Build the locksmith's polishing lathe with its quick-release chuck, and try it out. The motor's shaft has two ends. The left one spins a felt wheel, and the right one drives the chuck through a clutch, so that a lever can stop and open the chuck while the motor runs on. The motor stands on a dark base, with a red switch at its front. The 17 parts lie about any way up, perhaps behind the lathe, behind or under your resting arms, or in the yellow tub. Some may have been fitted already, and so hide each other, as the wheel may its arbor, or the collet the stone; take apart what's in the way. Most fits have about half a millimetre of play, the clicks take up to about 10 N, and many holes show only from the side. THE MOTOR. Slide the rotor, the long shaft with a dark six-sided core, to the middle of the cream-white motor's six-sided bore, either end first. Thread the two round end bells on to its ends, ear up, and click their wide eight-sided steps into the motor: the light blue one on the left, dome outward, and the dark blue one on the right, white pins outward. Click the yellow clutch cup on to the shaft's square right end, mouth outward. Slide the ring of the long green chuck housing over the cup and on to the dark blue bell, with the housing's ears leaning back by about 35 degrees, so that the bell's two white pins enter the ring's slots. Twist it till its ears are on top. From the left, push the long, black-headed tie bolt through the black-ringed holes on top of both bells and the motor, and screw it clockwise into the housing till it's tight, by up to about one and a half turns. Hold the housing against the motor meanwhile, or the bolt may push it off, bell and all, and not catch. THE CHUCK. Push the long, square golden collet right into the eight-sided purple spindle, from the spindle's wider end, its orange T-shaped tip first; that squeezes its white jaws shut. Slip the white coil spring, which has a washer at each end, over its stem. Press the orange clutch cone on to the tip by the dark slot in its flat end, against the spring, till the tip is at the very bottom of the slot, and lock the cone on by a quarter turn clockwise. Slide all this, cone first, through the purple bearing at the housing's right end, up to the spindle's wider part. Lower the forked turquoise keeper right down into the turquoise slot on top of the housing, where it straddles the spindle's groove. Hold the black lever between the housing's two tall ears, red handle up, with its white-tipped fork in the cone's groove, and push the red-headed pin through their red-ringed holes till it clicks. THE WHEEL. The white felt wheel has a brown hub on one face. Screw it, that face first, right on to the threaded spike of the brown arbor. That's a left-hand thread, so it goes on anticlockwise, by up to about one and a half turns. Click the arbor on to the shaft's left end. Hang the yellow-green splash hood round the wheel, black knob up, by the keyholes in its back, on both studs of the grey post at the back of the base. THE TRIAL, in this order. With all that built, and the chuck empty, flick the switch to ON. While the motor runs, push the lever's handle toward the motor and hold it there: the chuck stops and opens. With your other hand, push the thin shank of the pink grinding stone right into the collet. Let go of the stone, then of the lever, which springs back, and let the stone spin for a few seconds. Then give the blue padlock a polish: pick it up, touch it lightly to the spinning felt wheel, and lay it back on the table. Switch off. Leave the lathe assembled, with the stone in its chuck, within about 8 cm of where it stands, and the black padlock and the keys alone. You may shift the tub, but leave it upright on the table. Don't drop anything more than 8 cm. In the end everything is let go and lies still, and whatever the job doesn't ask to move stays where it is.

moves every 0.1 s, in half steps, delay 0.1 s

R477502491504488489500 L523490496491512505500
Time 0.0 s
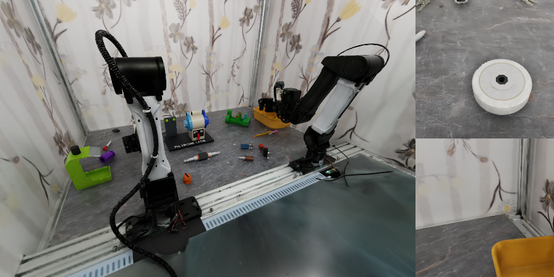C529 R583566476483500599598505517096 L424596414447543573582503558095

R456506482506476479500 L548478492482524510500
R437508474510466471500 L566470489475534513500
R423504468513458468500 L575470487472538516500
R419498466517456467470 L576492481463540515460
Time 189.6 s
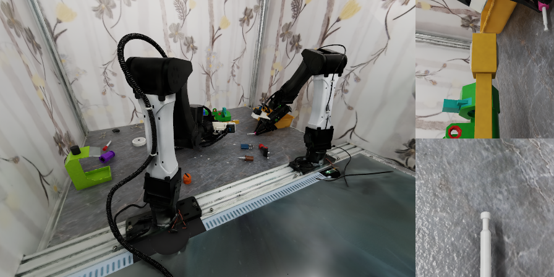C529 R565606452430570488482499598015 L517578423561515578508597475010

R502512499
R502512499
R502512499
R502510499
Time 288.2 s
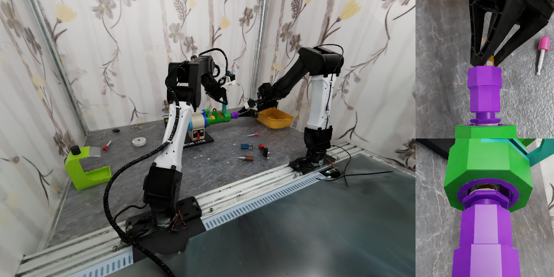C529 R542585468409542502468429563016 L526568459560575528540503408018

R502494499
R500494497
R499494498
R499496498
R499496498
R499496498
R499496498
R499496498
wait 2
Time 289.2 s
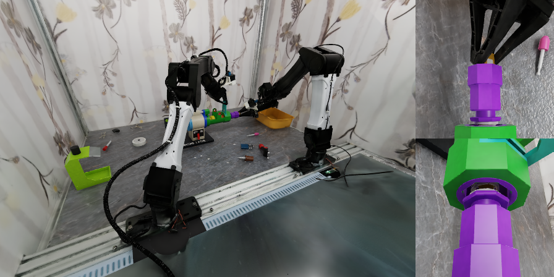C529 R542584468409542502469429563016 L526568459560575528539503408018

hold
hold
hold
R498502501502502499490
R497504503
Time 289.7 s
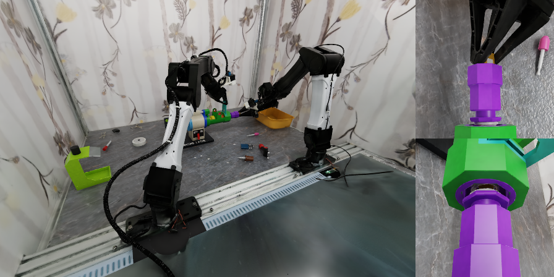C529 R542584468409542502469429563016 L526568459560575528539503408018

R496502501
R496502501
R493502498
R492502499
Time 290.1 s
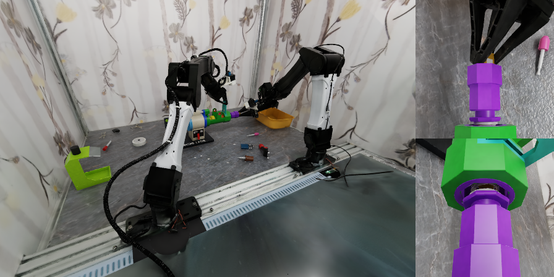C529 R542584468409541503470429563016 L526568459560575528539503408018

R489502499
R487504497
R486504499
R485502497
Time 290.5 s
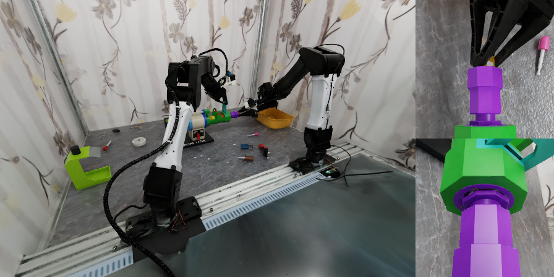C529 R541584468409541503470429563016 L526568459560575528539503408018

R482502497502504496490
R478500495
R476498496
R477500498
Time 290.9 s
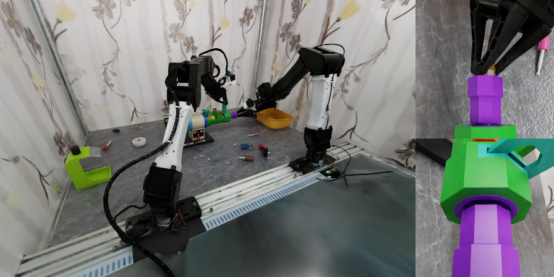C529 R539584467409542503470429564016 L526568459560575528539503408018

R482500500
R482500500
R480500498
R482500500
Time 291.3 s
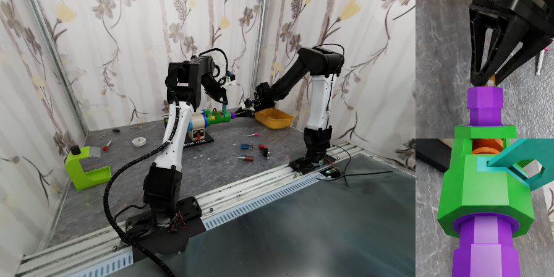C529 R537584466409541503470429564016 L526568459560575528539503408018

R482500497
R483500496503502497490
R482500494
R486500496
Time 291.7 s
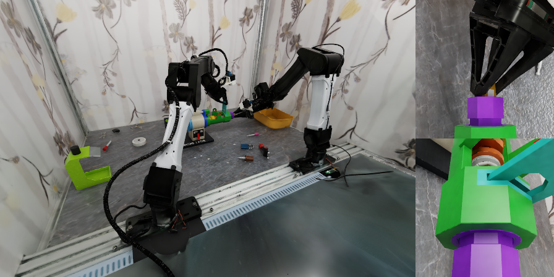C529 R535584465409542503470429564016 L526568459560575528539503408018

R489500499
R493500501
R493500501
R493500501
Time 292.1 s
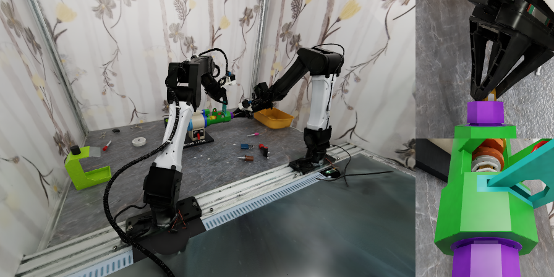C529 R534584464409542503470429564016 L526568459560575528539503408018

R493502501
R494500499
hold
hold
hold
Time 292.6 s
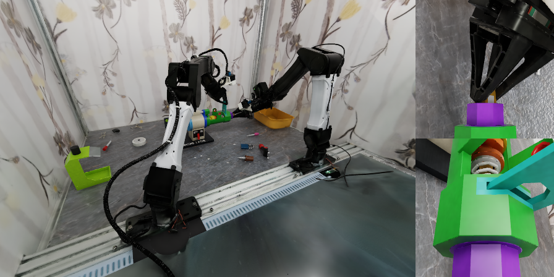C529 R534584464409542504470429564016 L526568459560575528539503408018

hold
hold
hold
hold
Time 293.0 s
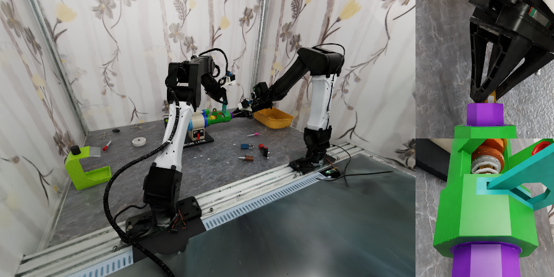C529 R534584464410543504470429563016 L526568459559575528539503408018

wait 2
L499504506500496500490
L501506510500490500490
L502510509500492500490
L501512507503494500490
L501506507
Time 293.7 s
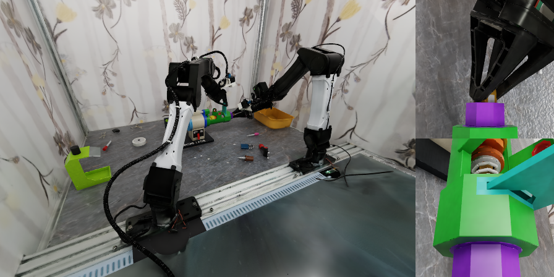C529 R534584464410543504470429563016 L526572459558576528541502409018

L501500507504496499490
L499490506506496498490
L499490506506496498490
L499490506506496498490
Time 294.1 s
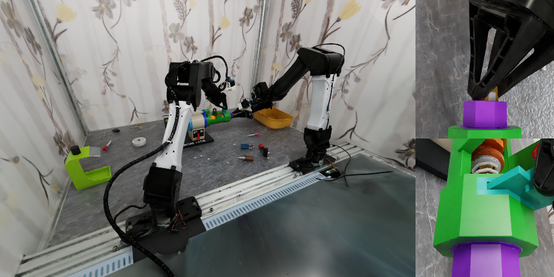C529 R534584464410543504470429563016 L526576459558576528541502409018

L499492506506496498490
L499492506504496499490
L499492506
L500498503
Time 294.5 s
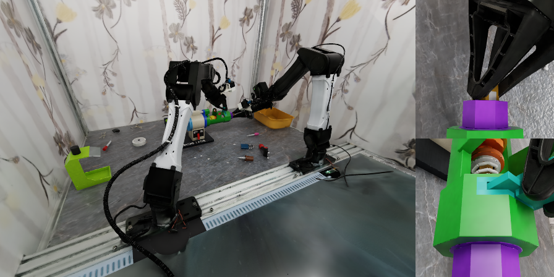C529 R534584464410543504470429563016 L526576459558576528541502409018

L500502503
L498506501500496500490
L498508501
L498508501
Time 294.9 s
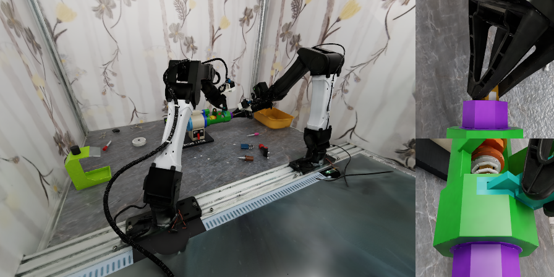C529 R534584464410543504470429563016 L526576459559576529541503409018

L500508503
L500508503
L500506503
L498506501
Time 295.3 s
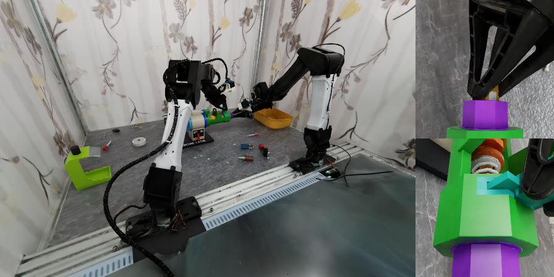C529 R534584464410543504470429563016 L526576459559576529542503409018

L498506501
L498506501
L500500500
hold
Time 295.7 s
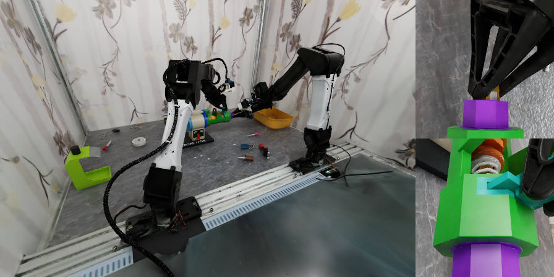C529 R534584464410543504470429563016 L526576459558576530542503409018

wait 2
R497500500498498501514 L500500500500500500514
R497500500498498501513 L500500500500500500511
R497502500498498501511 L500500500500500500509
R502502499 L499502496
L496502495
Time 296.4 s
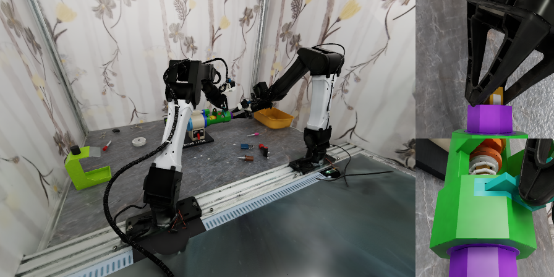C529 R533584464410543505470429563027 L527576460558575531543504410029

L495502494
R525492495497504500500 L475482489
R550484492495508497500 L455462483496498501500
R574476485492512496500 L438442479497496500500
R568482488493512495500 L443440482
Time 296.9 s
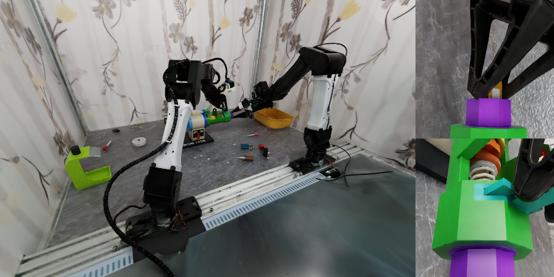C529 R535582463409542505470428563027 L524576459557576530543502410029

R551504483485518492500 L434436490502494499500
R532524476478522490500 L427434503504490499500
R528532471473528486500 L413434508503486500500
R523524486478526487500 L436450501503490500500
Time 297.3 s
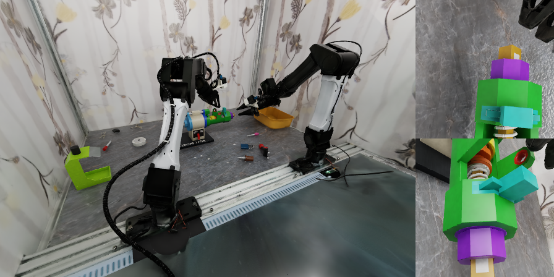C529 R541579459410543508474432569028 L512570460555577533550501413029

R520520493481530487500 L438468497500490500500
R523524494479534484500 L434486495496488501500
R525528487476538484500 L421484499497484503500
R524522498483532486500 L435482500498488501500
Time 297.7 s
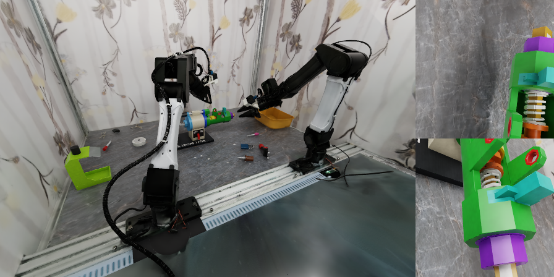C529 R541579456412546513479439576028 L502568462552577536556501417029

R526524499480534485500 L428482501500486503500
R527530498479538484500 L426480499500484503500
R527532488476540484500 L415484501498482504500
R527528495482534484500 L433482498500486503500
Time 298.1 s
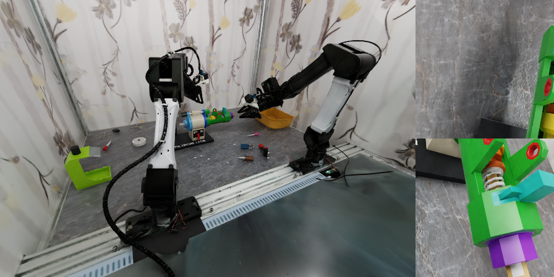C529 R541579453415550518485446583028 L490568463548579539563500423029

R528528500480536485500 L428484498500486503500
R530530498479538484500 L427492493497484503500
R529532488475540482500 L415494492497482503500
R530528496482534484500 L431492492497486503500
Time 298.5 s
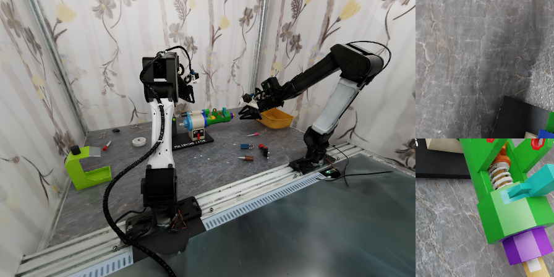C529 R541580450419554523493453588028 L479568464544579543570500428029

R531530497482536484500 L429496489497484503500
R535534495479538481500 L428498485497482503500
R532534489476540481500 L416500484497480503500
R533528496482534484500 L434494487498484501500
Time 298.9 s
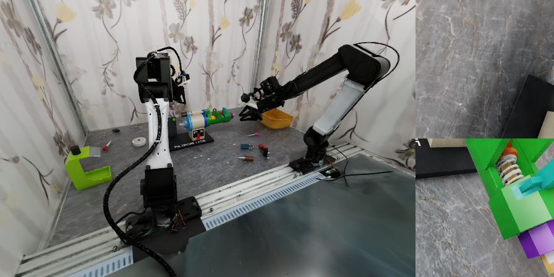C529 R541581447424559526501461592028 L468571462539581543576498435029

R536530499482536484500 L427482488503484503500
R536532496480538483500 L428484485503484503500
R535532489479540481500 L418488480501480504500
R534528497484534484500 L435486484503484503500
